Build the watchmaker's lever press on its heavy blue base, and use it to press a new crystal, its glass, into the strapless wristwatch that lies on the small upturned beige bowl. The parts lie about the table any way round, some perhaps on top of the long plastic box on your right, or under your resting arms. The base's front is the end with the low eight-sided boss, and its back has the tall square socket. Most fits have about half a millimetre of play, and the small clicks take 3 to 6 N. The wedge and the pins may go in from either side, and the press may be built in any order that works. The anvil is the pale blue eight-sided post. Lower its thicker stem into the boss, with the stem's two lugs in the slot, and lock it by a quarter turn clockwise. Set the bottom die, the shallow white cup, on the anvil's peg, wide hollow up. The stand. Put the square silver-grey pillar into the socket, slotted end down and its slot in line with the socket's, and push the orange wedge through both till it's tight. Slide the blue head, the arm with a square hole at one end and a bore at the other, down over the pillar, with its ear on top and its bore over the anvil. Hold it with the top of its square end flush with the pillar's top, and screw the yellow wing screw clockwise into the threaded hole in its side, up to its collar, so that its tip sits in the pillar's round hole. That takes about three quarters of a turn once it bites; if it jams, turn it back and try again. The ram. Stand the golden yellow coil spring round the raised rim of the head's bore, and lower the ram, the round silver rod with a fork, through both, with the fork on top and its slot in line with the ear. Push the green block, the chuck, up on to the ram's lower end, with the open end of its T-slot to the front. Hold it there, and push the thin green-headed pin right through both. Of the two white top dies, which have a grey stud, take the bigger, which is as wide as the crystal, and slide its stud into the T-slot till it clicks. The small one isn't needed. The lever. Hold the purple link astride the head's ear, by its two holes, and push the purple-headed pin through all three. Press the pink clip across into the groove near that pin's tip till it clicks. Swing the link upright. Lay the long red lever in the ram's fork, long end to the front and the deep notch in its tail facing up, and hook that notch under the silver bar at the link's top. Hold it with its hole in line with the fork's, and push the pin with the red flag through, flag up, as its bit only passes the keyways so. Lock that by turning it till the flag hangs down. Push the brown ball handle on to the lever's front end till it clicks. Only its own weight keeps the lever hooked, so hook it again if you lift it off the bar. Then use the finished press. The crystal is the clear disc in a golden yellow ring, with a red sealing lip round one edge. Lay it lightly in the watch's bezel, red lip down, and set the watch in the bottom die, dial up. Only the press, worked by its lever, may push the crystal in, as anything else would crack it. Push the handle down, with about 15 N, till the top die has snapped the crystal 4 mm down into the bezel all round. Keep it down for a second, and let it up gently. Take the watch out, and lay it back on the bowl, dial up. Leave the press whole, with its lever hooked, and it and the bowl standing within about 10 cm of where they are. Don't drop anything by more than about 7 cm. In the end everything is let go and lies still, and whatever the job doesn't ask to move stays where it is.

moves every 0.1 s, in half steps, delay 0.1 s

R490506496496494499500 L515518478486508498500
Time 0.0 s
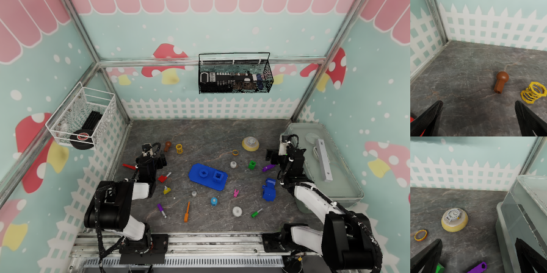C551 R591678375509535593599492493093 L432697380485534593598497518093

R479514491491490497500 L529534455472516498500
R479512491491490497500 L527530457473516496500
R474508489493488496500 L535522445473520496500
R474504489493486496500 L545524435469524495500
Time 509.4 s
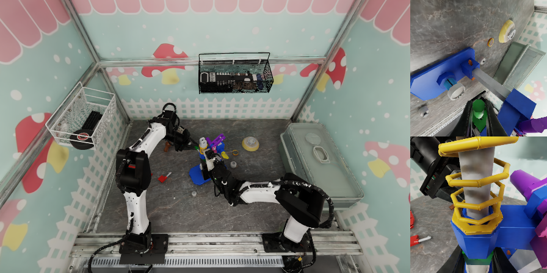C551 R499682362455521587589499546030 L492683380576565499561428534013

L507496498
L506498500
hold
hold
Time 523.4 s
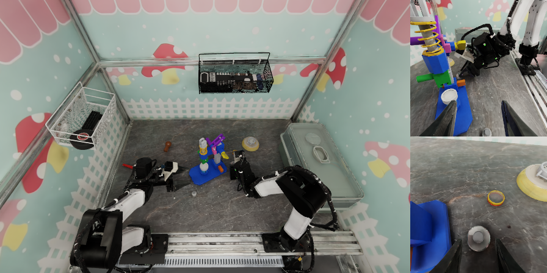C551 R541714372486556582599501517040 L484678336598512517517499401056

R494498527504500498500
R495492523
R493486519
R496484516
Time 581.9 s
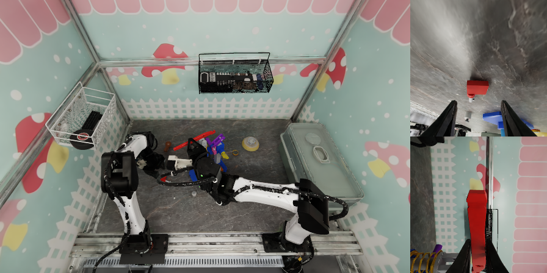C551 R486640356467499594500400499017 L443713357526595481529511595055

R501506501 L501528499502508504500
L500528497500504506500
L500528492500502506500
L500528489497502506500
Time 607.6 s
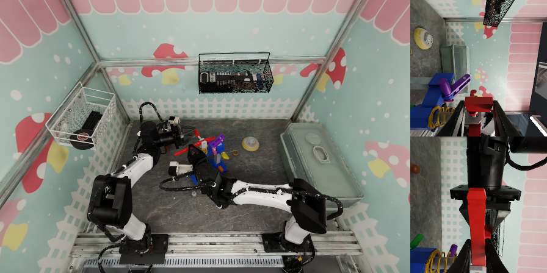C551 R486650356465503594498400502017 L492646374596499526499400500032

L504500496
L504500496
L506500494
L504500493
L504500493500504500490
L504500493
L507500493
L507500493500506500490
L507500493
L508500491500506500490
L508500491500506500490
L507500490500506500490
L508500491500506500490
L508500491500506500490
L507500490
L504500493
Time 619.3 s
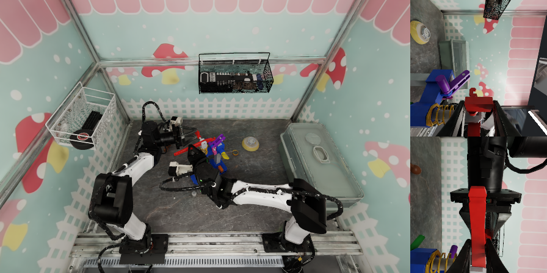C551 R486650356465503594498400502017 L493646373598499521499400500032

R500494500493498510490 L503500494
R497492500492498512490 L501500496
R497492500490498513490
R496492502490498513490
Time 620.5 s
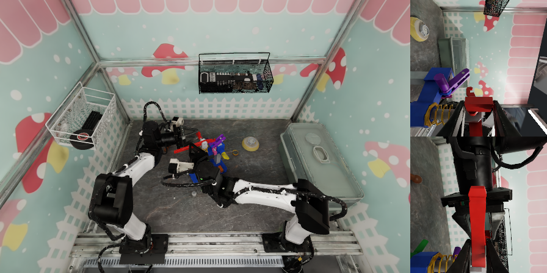C551 R486648355464504593510401508017 L494646372598499519499400501032

L500500494
L500500494
L501502496
L503500494
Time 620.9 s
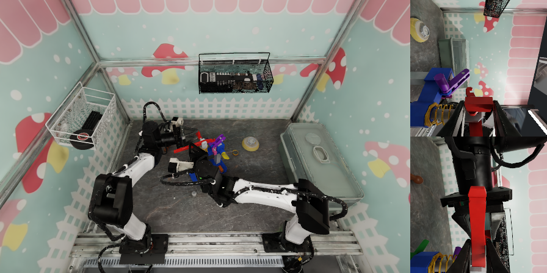C551 R486648356464505593511401510017 L494646372598499520499400501032

L503500494
L501500493
L501500493
L503500494
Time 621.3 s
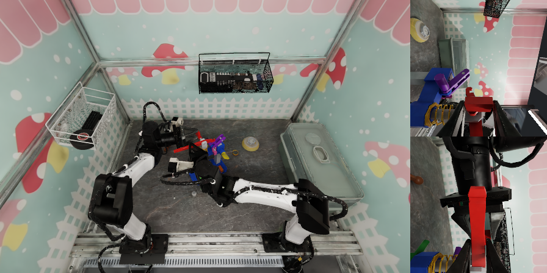C551 R486647356465506593512401511017 L494646372598499520499400501032

L503500494
L503500494
L503500494
L503500494
L503500491
L504500490
L505500489
L507500487
L508502486
L508500486
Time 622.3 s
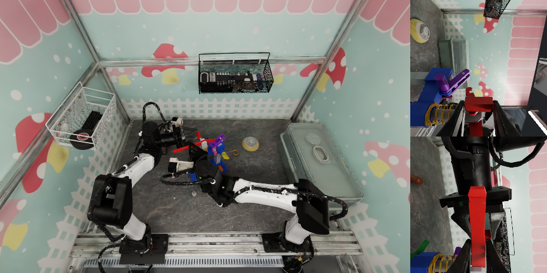C551 R486647356464506593512401511017 L494646372598499521499400501032

L510502484
L512500481
L512502481501506501490
L514502480501506501490
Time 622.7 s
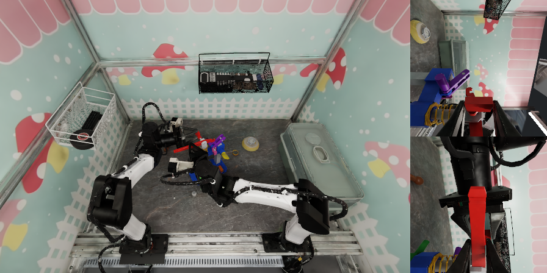C551 R486647356464506593512401511017 L494646372598499522499400501032

L514502480501508501490
L514502480501508501490
L514502480503508500490
L514502480503508500490
L514502480503508500490
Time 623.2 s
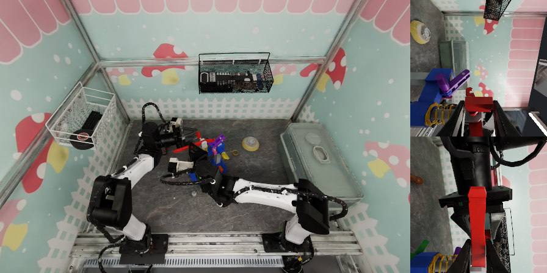C551 R486647356464506593512401511017 L493646372597499523499400501032

L514502480501508501490
L514502480501508501490
L514502480501508501490
L514502480501508501490
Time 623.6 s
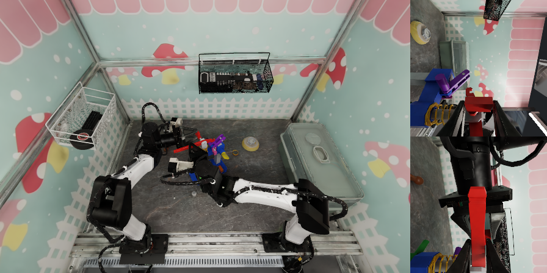C551 R486647356464506593512401511017 L493646372597499523499400501032

L514502480501510501490
L514502480501510501490
L515500478503510500490
L515502478501510501490
L514502483503512500490
L512500484503512500490
L512502487501514501490
L512500490503516500490
L511500491503518500490
L510500496503520500490
L508500494503518500490
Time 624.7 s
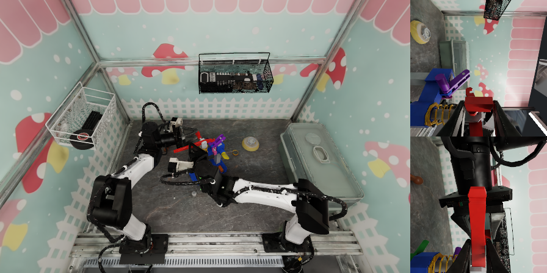C551 R486648356465506593512401510017 L494646372598499521499400501032

L508500494503514500490
L499500507
L496500513
L496500510
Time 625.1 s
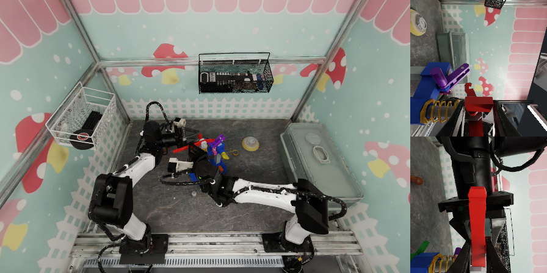C551 R486648356464505593512401510017 L496647369599499514499400501032

L497500509
L497500509
L499500507
L500500506
L500500506
L500500503
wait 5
L500500503501500499514
L500500503500500500513
L502500504500500500510
L494494527501486499500
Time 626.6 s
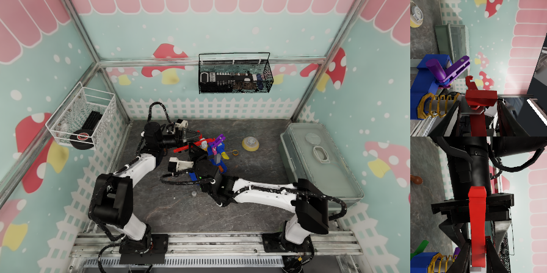C551 R486647356465505593512401510017 L497647366600499507499400500044

L492494531501484499500
L492494531501484499500
L494500530500484500500
L495504526496486502500
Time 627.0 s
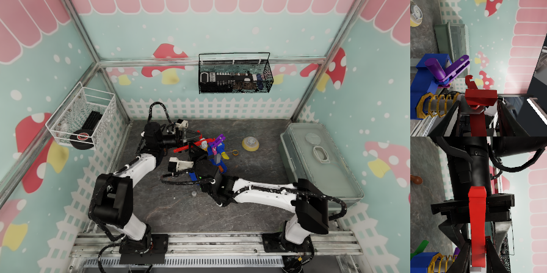C551 R486647356465505593512401510017 L497647366600499507499400500044

L496512521493488507500
L498518517489490514500
L496514513488492519500
L495516509485492522500
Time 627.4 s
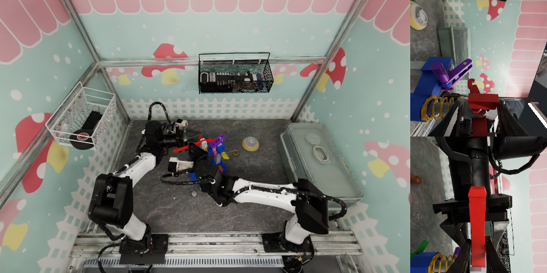C551 R486648356465505593512401510017 L497648368600502510502400503044

L493516502485492524500
L493516499484492526500
L494516497484492529500
L493516496482492530500
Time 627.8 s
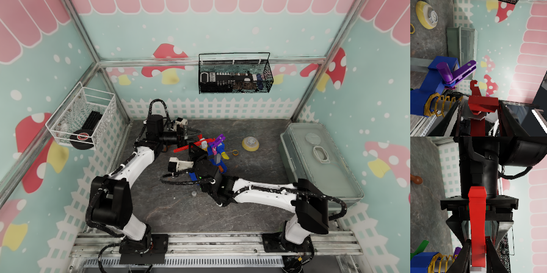C551 R486648356465505593512401510017 L497648369599512511511401508044

L493518493482494533500
L496522490482496533500
L498526493481498534500
L498528493480500536500
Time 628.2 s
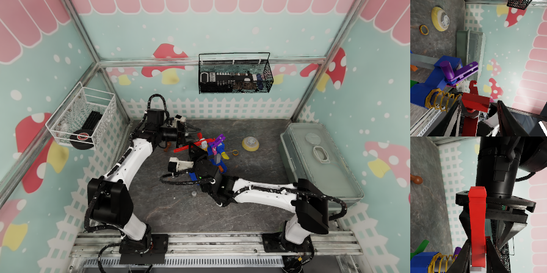C551 R486648356465506593512401510017 L496646369596525513523404512044

L500518497484500529500
L501508499491500521500
L500512494492500514500
L500512494495500511500
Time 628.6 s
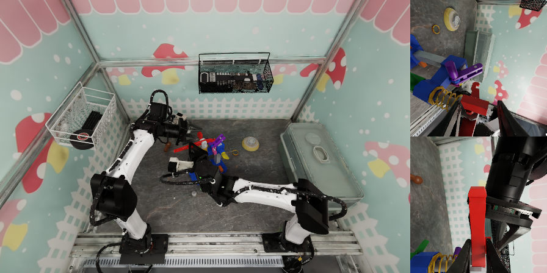C551 R486648356465506593511401510017 L497646370593535511533407516044

L498514496496500507500
L500510497497500506500
L500508497
L501508499
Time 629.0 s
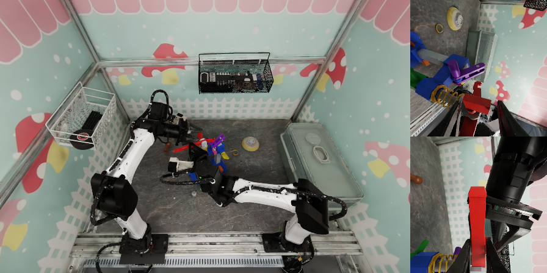C551 R486648356465506593511401510017 L497647370592538511536408518044

L500506500
hold
hold
hold
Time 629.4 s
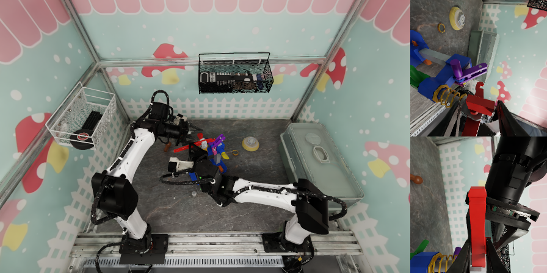C551 R486648356465506593511401510017 L497648369591540510537409519044

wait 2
L501500501
L501502501
L501504501
L501506501
L503510503
L503512503
L503514500
L501514499
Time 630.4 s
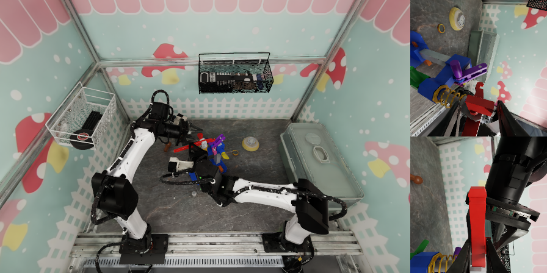C551 R486648356465506593512401510017 L497648370591540510538409518044

L498514496
L493510493
L488510492
L487508490
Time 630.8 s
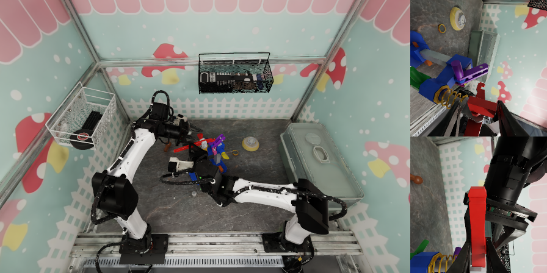C551 R486648356465506593512401510017 L497648370591540510538409518044

L486506486
L483506483
L478508479
L475508477
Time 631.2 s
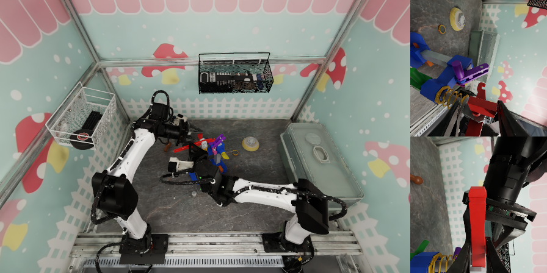C551 R486648356464506593512401510017 L496648370591540510538409516044

L473512477
L473516477493500502500
L474522478493500502500
L475526477493500502500
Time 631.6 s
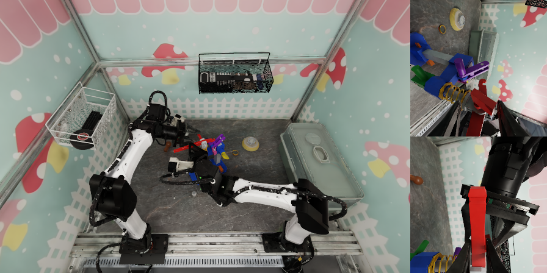C551 R486648356464506593512401510017 L494648368592539510537408515044

L477532478493498502500
L480536481493498502500
L486534486494498503500
L487522490
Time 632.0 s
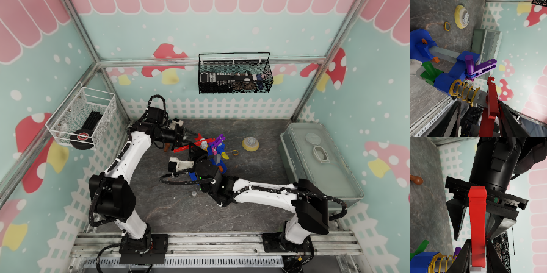C551 R486648356464506593512401510017 L492652367591539509537409517044

L491524495
L493530496
L497534497496496502500
L501536499493496502500
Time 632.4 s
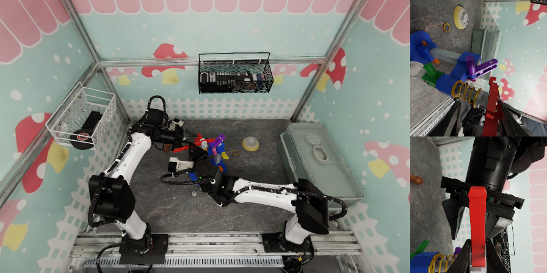C551 R486648356464506593512401510017 L492653367592538510536408514044

L499538499492494503500
L501538501489492506500
L504542501487492507500
L503542503487492507500
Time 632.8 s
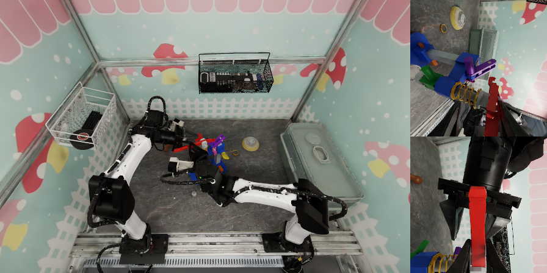C551 R486647356465506593512401510017 L492653367593535510534407512044

L506544503486494509500
L507546501486494509500
L506546500486494509500
L504546498486494509500
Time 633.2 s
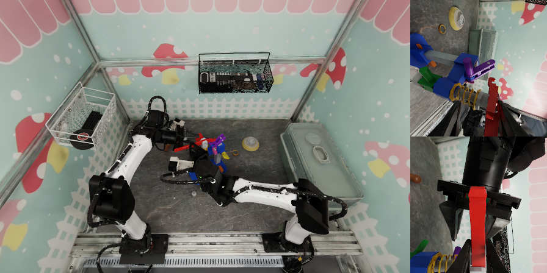C551 R487647356466505594512401510017 L493653368593535510533407512044

L501546499485494510500
L500546497485494510500
L500546497485494510500
L500546497485494510500
L500546497485496510500
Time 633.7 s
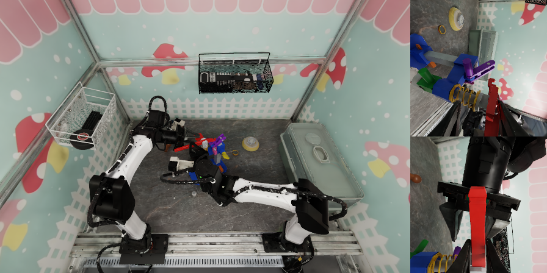C551 R487647356466505594512401510017 L494653368593535510533406512044

L500544497485496510500
L500544497485496510500
L500544497485496510500
L500544497485496510500
L500544497485496510500
L500544497485496510500
L500544497485496510500
L500544497485496510500
L500544497485496510500
L500500500500500500500
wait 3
L500498497
L500494494
L494494492
L490494488
L490494488
L487494485
L483494481
L481496479
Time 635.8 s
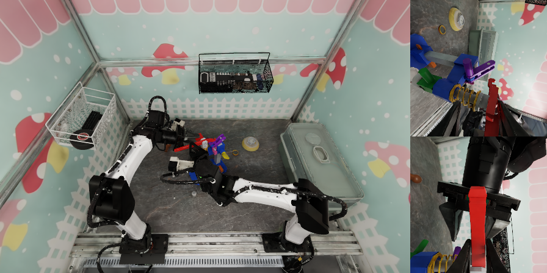C551 R487647356465505594512401510017 L493653368593535511534407512045

L480498481
R504500504 L483498483
R504500504 L487498485
R504500504 L488496483
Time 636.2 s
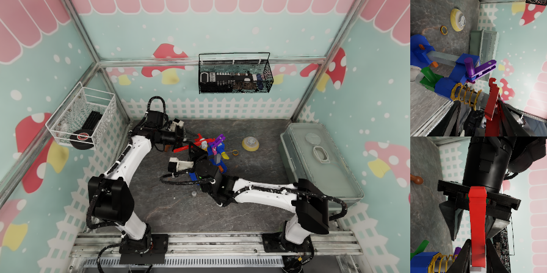C551 R486648356464506593511401510017 L492654367593535511534407511045

R504500504 L491496483
R503500503 L490496485
L491496483
L491496483
